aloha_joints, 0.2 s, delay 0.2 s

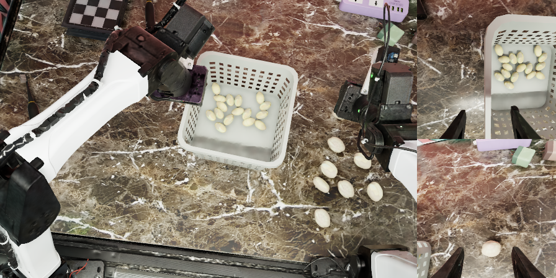R joints 2 76 39 -10 5 15, 355 -309 105, 68 -7 -73, -23 -96 -12, 54. L joints -37 110 98 -61 -2 -26, 345 38 149, 25 -16 -95, -22 -97 10, 49. Camera -10 -7 883, 33 0 -94, -1 -100 -1
[-0.650, 1.926, 1.717, -1.057, -0.041, -0.459, 0.51, 0.031, 1.326, 0.687, -0.181, 0.084, 0.269, 0.55]

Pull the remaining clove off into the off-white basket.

[-0.646, 1.862, 1.765, -1.180, -0.040, -0.456, 0.51, 0.031, 1.326, 0.687, -0.181, 0.084, 0.269, 0.55]
